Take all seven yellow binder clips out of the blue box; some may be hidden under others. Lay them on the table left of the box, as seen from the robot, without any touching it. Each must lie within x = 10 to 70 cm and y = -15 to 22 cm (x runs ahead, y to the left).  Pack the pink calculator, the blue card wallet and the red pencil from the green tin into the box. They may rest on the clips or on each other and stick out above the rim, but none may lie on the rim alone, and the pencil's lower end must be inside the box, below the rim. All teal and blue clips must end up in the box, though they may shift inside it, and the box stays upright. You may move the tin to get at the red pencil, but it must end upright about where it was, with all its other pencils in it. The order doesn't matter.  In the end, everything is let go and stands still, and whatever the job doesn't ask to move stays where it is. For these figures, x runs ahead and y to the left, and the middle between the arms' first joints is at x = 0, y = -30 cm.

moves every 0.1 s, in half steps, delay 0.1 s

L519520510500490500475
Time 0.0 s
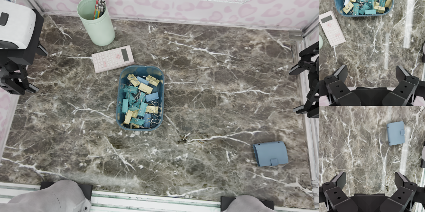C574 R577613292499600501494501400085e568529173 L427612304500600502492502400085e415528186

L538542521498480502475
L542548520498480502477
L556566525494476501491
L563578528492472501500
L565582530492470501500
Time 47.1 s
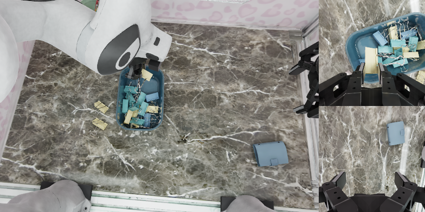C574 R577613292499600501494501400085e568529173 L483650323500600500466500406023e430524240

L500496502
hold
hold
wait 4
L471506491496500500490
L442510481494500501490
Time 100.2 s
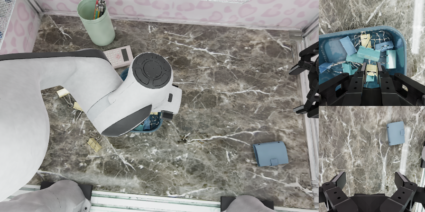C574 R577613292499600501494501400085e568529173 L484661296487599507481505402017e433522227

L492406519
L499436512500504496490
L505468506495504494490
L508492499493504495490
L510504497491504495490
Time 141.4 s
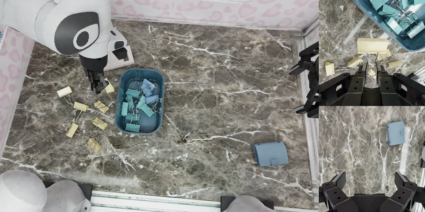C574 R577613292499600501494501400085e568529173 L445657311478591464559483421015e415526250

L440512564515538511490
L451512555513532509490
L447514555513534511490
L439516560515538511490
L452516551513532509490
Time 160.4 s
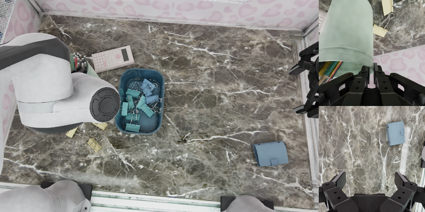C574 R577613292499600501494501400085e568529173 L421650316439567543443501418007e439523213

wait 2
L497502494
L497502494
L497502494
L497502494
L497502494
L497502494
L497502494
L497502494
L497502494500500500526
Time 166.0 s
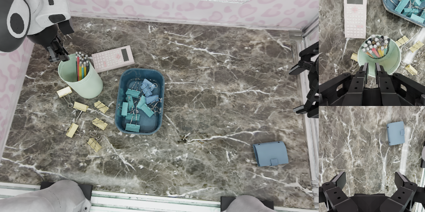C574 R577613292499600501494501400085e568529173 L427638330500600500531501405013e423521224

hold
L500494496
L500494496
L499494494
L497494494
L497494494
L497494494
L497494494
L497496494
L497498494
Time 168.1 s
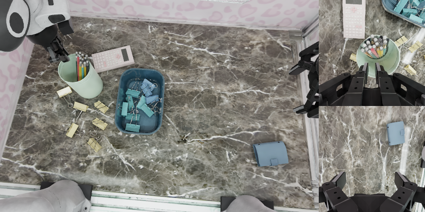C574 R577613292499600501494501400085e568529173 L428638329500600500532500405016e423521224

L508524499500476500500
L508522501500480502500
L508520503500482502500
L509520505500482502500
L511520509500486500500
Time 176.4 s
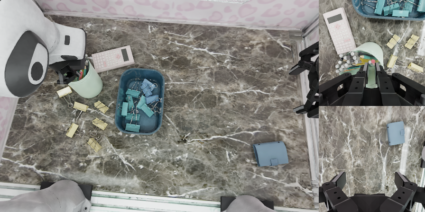C574 R577613292499600501494501400085e568529173 L435642319500599511500511401012e425521212

hold
hold
hold
hold
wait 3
L500500504498500498514
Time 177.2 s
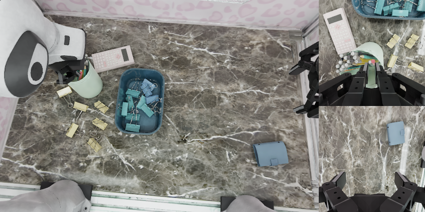C574 R577613292499600501494501400085e568529173 L435642319500599511499511401012e425521211

L500500504498500500507
L502500504498500500507
L502500504
L502502502
hold
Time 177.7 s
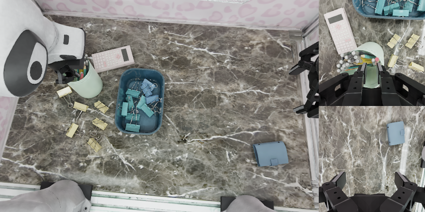C574 R577613292499600501494501400085e568529173 L435642320500599511499511401018e425521211

L502504500
L502504502
hold
hold
L492496501494498499500
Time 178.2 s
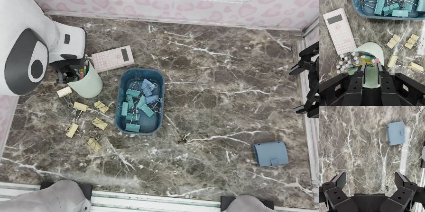C574 R577613292499600501494501400085e568529173 L436642320500599510499510401018e425521212

L484490499488498499500
L478484502484500499500
L474482506484500499500
L479488508488502499500
L485494507494502501500
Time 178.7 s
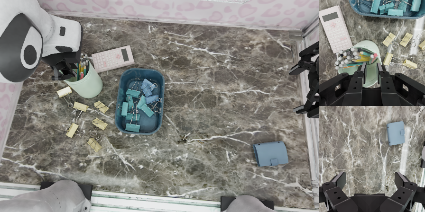C574 R577613292499600501494501400085e568529173 L433640320500600502500502400018e425521214

L488500503
L492500501
L492500499
L490498499
L492496499
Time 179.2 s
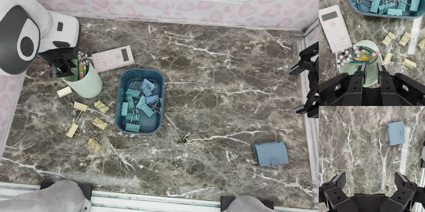C574 R577613292499600501494501400085e568529173 L433640320501600500500500400018e424521216

L494498499
hold
hold
L502498498
hold
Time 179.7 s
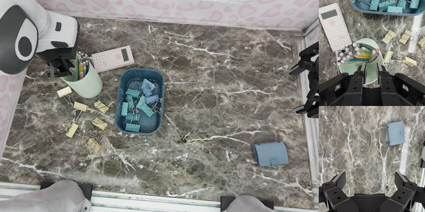C574 R577613292499600501494501400085e568529173 L432640320500600500499500400018e424521216

hold
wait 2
L501498494504486504500
L505498489509474505500
L509498483515460509500
L510498479521452512500
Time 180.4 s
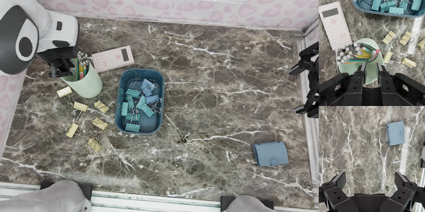C574 R577613292499600501494501400085e568529173 L432640320499600501505501400018e424521216

L510498473524448516500
L503496470526446518500
L497496470526446518500
L493496472526446518500
L491496473528446518500
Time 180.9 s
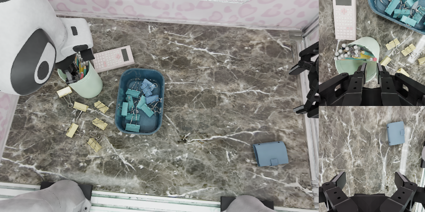C574 R577613292499600501494501400085e568529173 L436640317490599509535512407018e428522209

L490498475528446518500
L490500477528446518500
L490500479528446518500
L489502485527446512500
L487504489527446508500
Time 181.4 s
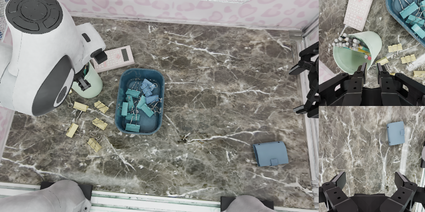C574 R577613292499600501494501400085e568529173 L439640314477596515561526425018e435525201

L487506491528444503500
L487508493528444501500
L489510495530444501500
L491512495530444499500
L493512495530444497500
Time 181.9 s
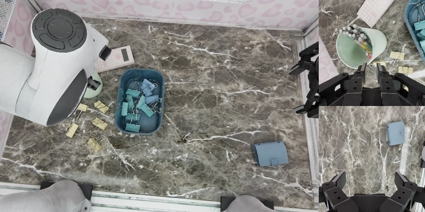C574 R577613292499600501494501400085e568529173 L440640313469593519581536453018e441527198

L493512493528444497500
L493512495528444497500
L493512495530444497500
L492510497528450499500
L492508497524456500500
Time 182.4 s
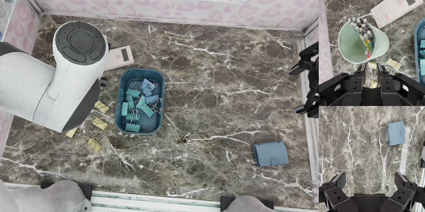C574 R577613292499600501494501400085e568529173 L441643312464591521591539487018e447530196

L490504499518470500500
L488502501514480499500
L488502501510488499500
L488502501508490499500
L488504499506492499500
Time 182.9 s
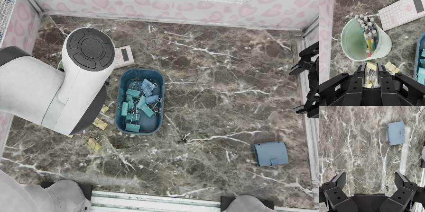C574 R577613292499600501494501400085e568529173 L441643312462590522592539501018e450532194

L488504499506492499500
L490502501506494501500
L490502501506496501500
L494500499
L496500498
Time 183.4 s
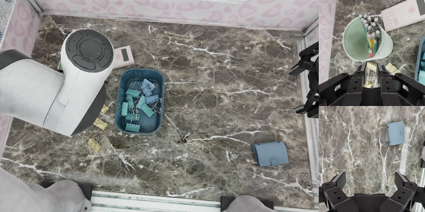C574 R577613292499600501494501400085e568529173 L440643312461589523592539505018e452533194

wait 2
L506502499
L506502499
L506502499
L506502499
L506502499
L506502499
L504502500
L504502500
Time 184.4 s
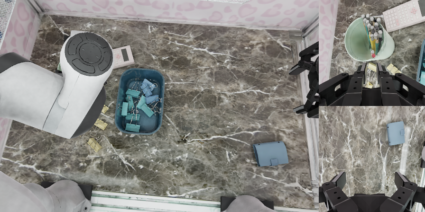C574 R577613292499600501494501400085e568529173 L440643312460589524592539506018e453534193

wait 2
L500504504
L501506508
L499508512
L499510516
L498512518
L498514520
L498514522
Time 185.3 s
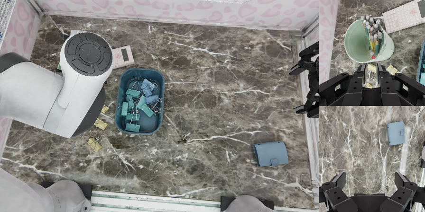C574 R577613292499600501494501400085e568529173 L439643313461589525592539506018e453533193

L500512522
L502510520
L502506518
L503504514
L501504514
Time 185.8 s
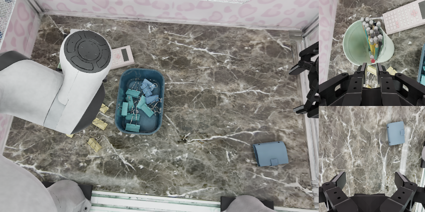C574 R577613292499600501494501400085e568529173 L439645314461589524592538507018e454533196

L501504512
L501504512
L501504510
L503502508
L502502504
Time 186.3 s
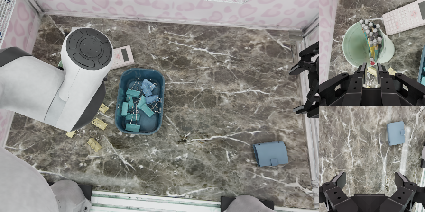C574 R577613292499600501494501400085e568529173 L439645315461589524592539506018e454532198

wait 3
L498498498
L498498498
L496498498
L496498498
L496498498
L496498498
L496498500
L494498503
L494498503
L494498503
L494498503
L494498503
L496498502500500502482
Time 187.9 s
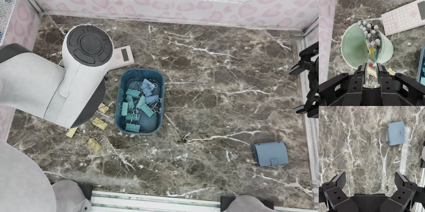C574 R577613292499600501494501400085e568529173 L439645316461589523592539505018e453531200

L496498502500500502482
L498498500500500500483
L500498500500500500494
L500500500500500500494
L502500500500500500494
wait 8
L506484499
L510470499
L514454497
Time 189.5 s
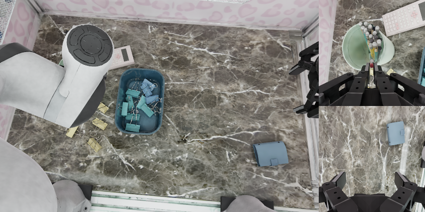C574 R577613292499600501494501400085e568529173 L439645316461589523592539505007e453532200

L518442494
L523422492
L527406489
L533386489
L537374487
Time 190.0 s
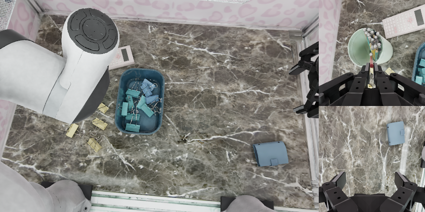C574 R577613292499600501494501400085e568529173 L443635317460589523592540507006e452533194

L539366486
L541366484498504498494
L541368484496506496494
L541370484496506496494
L535380485496506496494e498512478
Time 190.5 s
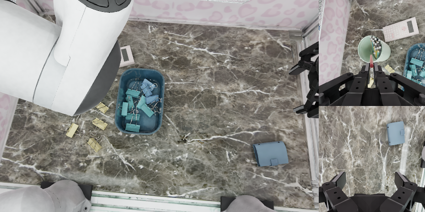C574 R577613292499600501494501400085e568529173 L450611316459588525591541508006e451536185

L531392485494504497494e499508486
L519428486494504497494
L507458489494504497494
L497482492494504497494
L489492493494504497494
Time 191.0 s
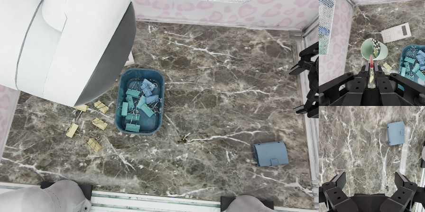C574 R577613292499600501494501400085e568529173 L456596315459588525591540508006e451538183

L489494493494504497494
L489494493494504497494
L493494495496502496494
L498496496
L500496496
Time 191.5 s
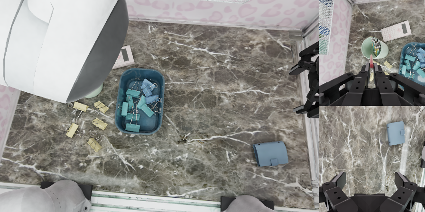C574 R577613292499600501494501400085e568529173 L455596314461589523592539506006e450538183

L502498498
hold
hold
hold
hold
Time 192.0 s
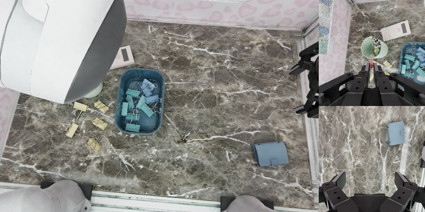C574 R577613292499600501494501400085e568529173 L455595314461589523592539505006e450538182

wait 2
L518510494491498491494
L533518487482496482494
L551526483473494472494
L561532484467494465494
L565538490462494461494
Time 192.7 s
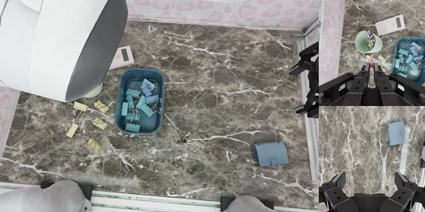C574 R577613292499600501494501400085e568529173 L459597310468593517595532505006e450537183

L564544494460492457494
L560550497458492458494
L556552497456492456494
L556566495463492465494
L556576493467492473494
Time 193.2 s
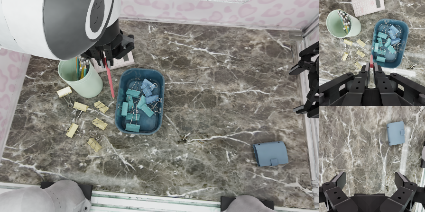C574 R577613292499600501494501400085e568529173 L470604306491599495599509506006e446531193

L550572493474494482494
L546584494481492490494
L540594498488490495494
L536608497490488497494
L524590498492490499494
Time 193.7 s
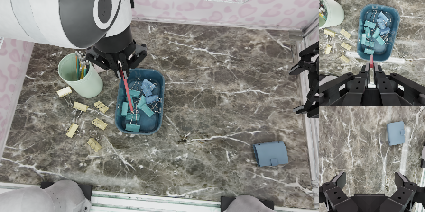C574 R577613292499600501494501400085e568529173 L477616304501598483600500507006e442526203

L520592498490490499494
L520596498490488499494
L522608500490488499494
L520590498492490499494
L518594500490490499494
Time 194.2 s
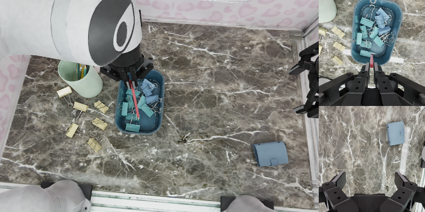C574 R577613292499600501494501400085e568529173 L480630303502598479600500510006e441524211

L517598507490490499494
L513586509492492501494
L508578525494494501494
L504570544494496501494
L503568556
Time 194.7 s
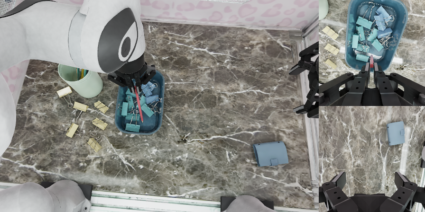C574 R577613292499600501494501400085e568529173 L481642305502597477599501513006e437523224

L510568563494496497494
L516572563493496495494
L517580559493496493494
L517590553493496493494
L518596545493498495494
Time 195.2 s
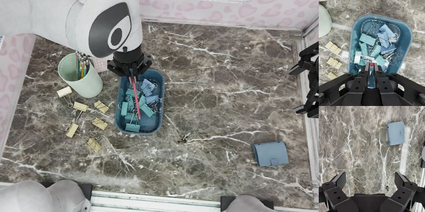C574 R577613292499600501494501400085e568529173 L478650317501597477599502513007e426524244

L522580526493498495494
L526580516494498497494
L525574512
L521570514
L521562512
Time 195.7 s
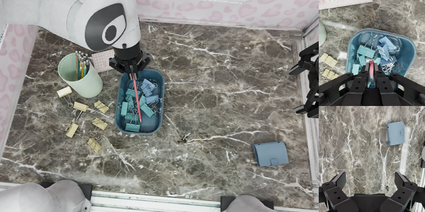C574 R577613292499600501494501400085e568529173 L477659323503597475599500514007e418530259

L521560510
L521556508e497532553
L521554506e498532548
L521554506
L520554504
